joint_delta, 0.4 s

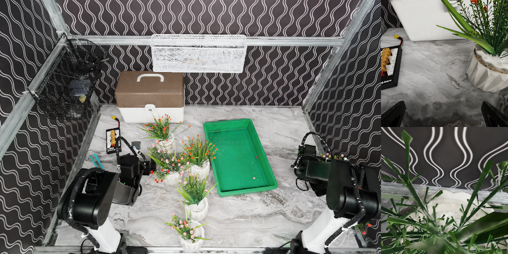R joints -14 101 44 -9 48 60, 287 -505 36, 8 -79 -61, -99 -11 1, 91. L joints -8 96 20 51 -7 -1, 382 274 64, 91 1 -42, -1 -100 -4, 99. Camera -129 61 894, 63 0 -77, 1 -100 1

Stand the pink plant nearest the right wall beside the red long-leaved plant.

R502498493502524505494
